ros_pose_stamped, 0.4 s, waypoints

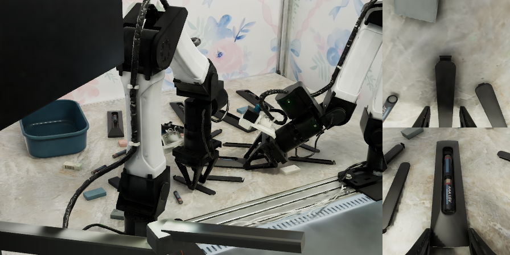R 180 -59 14, 46 64 -62, 81 -58 0, 43. L 144 106 19, 1 -1 -100, 41 -91 1, 31. Camera -829 658 639, 80 -44 -40, -48 -88 1
right_pose: {position: {x: 0.1796, y: -0.0592, z: 0.0140}, orientation: {x: -0.799, y: -0.411, z: -0.389, w: 0.201}}
right_gripper: {position: 0.0434}
left_pose: {position: {x: 0.1445, y: 0.1062, z: 0.0185}, orientation: {x: 0.978, y: 0.209, z: 0.005, w: 0.005}}
left_gripper: {position: 0.0307}

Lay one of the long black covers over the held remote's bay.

right_pose: {position: {x: 0.1796, y: -0.0592, z: 0.0140}, orientation: {x: -0.799, y: -0.411, z: -0.390, w: 0.201}}
right_gripper: {position: 0.0326}
left_pose: {position: {x: 0.1444, y: 0.1073, z: 0.0102}, orientation: {x: 0.978, y: 0.209, z: -0.003, w: -0.007}}
left_gripper: {position: 0.0314}
